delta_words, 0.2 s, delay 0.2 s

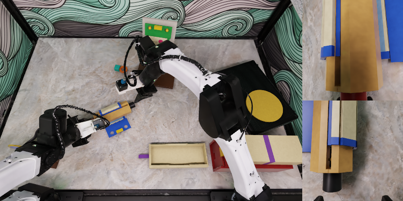R -63 640 366, -53 83 -19, -48 -11 87, 57. L -224 673 258, 30 71 64, 35 54 -76, 24. Camera 708, 1 88 47, 100 -1 0

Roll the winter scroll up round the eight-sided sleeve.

R open 1 L left 8 up 7 away 12 tipaway 4 ccw 4 close 24
